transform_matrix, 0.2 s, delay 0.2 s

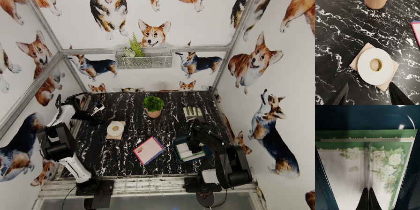R 198 -276 31, 1 -2 -100, -97 -23 0, 2. L 378 313 143, 26 -62 -74, -86 -50 10, 63. Camera -128 -49 884, 64 -1 -77, -3 -100 -1
right matrix: 0.233 -0.973 0.007 0.198 -0.972 -0.233 -0.023 -0.276 0.024 -0.001 -1.000 0.031; gripper: 0.002
left matrix: 0.433 -0.861 0.265 0.378 -0.612 -0.497 -0.615 0.313 0.662 0.105 -0.743 0.143; gripper: 0.063

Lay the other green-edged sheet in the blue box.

right matrix: 0.232 -0.973 -0.021 0.193 -0.972 -0.231 -0.032 -0.277 0.026 0.028 -0.999 0.043; gripper: 0.058
left matrix: 0.433 -0.862 0.265 0.378 -0.612 -0.497 -0.615 0.313 0.661 0.104 -0.743 0.143; gripper: 0.064
